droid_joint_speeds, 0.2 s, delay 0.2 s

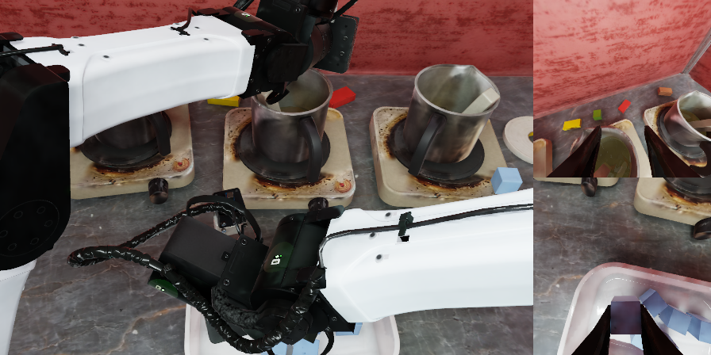R joints 71 104 68 -33 26 49, 197 47 77, 51 15 -84, 30 -95 1, 29. L joints -40 121 104 -8 -19 -9, 503 -56 242, 86 -31 -40, -34 -94 1, 48. Camera -85 29 599, 67 -2 -74, 0 -100 2

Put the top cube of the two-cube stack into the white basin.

[0.00, 0.08, -0.16, 0.28, 0.01, -0.03, 0.84, 0.00, 0.00, 0.00, 0.00, 0.00, 0.00, 0.47]
